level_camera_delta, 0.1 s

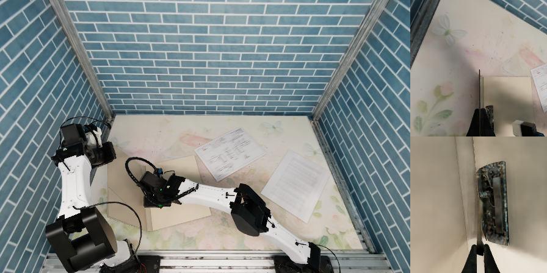R -205 857 357, -46 86 20, 89 43 17, 7. L -342 692 474, 13 78 61, 91 -34 24, 3. Camera 896, 1 78 63, 100 -1 0

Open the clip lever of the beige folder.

R502492503501501500493 L503500500500502500497
